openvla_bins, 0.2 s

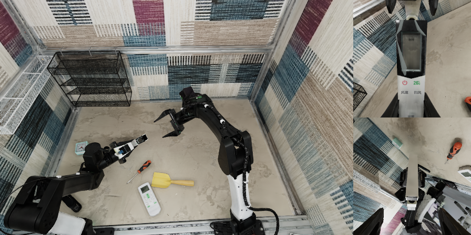R -69 48 832, -86 46 24, 48 87 6, 74. L -202 123 868, 71 -42 57, 49 87 2, 28. Camera 891, -1 -63 -78

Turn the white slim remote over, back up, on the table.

128 127 128 129 128 129 201 128 128 126 130 128 128 0
